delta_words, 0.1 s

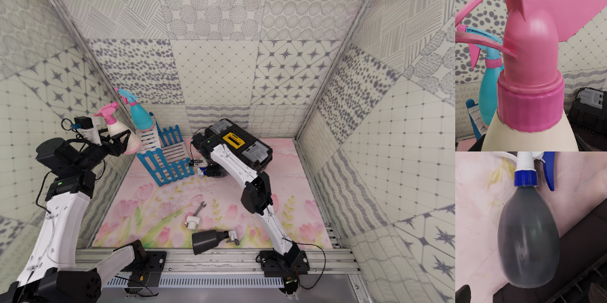R -64 662 446, 5 95 31, -7 -30 95, 93. L -405 389 417, 28 1 96, 96 1 -28, 63. Camera 802, 0 77 64, 100 0 0

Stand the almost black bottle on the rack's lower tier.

R right 2 down 2 near 2 tipnear 1 tipright 1 open 1 L right 0 tipaway 0 close 41
